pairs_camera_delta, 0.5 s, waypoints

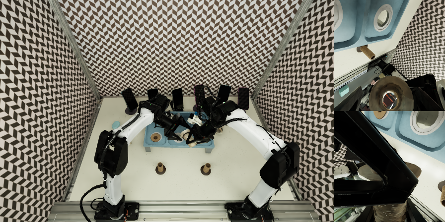R 114 144 756, -60 64 47, 74 23 63, 37. L 86 108 798, 83 50 25, 56 -76 -34, 73. Camera 892, -1 -63 -78

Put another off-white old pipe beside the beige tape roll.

R: position x=+0 y=+1 z=+0 rotation rx=-0.1 ry=+0.0 rz=-0.1 grip=-17 | L: position x=+1 y=-1 z=-1 rotation rx=+0.6 ry=+0.5 rz=-0.1 grip=-35
